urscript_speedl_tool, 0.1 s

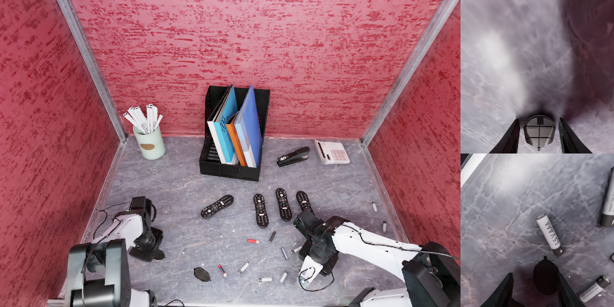R 286 884 264, 5 100 -7, -77 8 64, 47. L -254 896 311, 1 100 0, 33 -1 94, 45. Camera 910, 1 76 65, 100 -1 0

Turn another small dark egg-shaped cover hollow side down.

speedl(in_tool([0.000, 0.000, 0.000, 0.00, 0.00, 0.00]), a=5) # right
rq_move(128) # right
speedl(in_tool([0.000, 0.000, 0.000, 0.00, 0.00, 0.00]), a=5) # left
rq_move(137) # left
